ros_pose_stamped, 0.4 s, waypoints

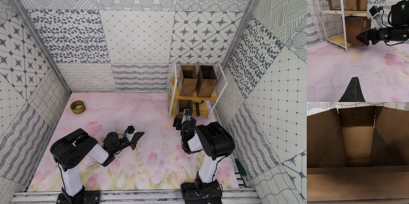R 403 -284 90, 96 -13 -26, -14 -99 -1, 83. L 288 -16 114, 48 -87 -10, -88 -48 0, 0. Camera -133 -28 888, 64 -7 -76, -7 -100 2
right_pose: {position: {x: 0.4028, y: -0.2835, z: 0.0899}, orientation: {x: 0.791, y: -0.060, z: 0.608, w: 0.037}}
right_gripper: {position: 0.0825}
left_pose: {position: {x: 0.2879, y: -0.0157, z: 0.1140}, orientation: {x: 0.638, y: -0.379, z: 0.578, w: 0.341}}
left_gripper: {position: 0.0000}

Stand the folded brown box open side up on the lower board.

right_pose: {position: {x: 0.4422, y: -0.2873, z: 0.0934}, orientation: {x: 0.784, y: -0.056, z: 0.617, w: 0.029}}
right_gripper: {position: 0.0762}
left_pose: {position: {x: 0.2879, y: -0.0157, z: 0.1141}, orientation: {x: 0.638, y: -0.379, z: 0.578, w: 0.341}}
